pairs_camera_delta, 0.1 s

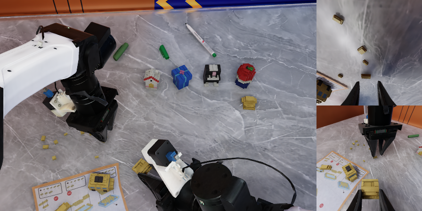R -15 122 655, -71 -27 66, 64 -64 42, 26. L -114 55 764, 17 64 75, 37 -75 55, 28. Camera 703, 2 -54 -84

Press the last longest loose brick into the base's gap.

R: position x=+0 y=+0 z=+0 rotation rx=-0.1 ry=+0.1 rz=+0.0 grip=-26 | L: position x=-2 y=+10 z=+9 rotation rx=-0.3 ry=+0.2 rz=+0.9 grip=-1
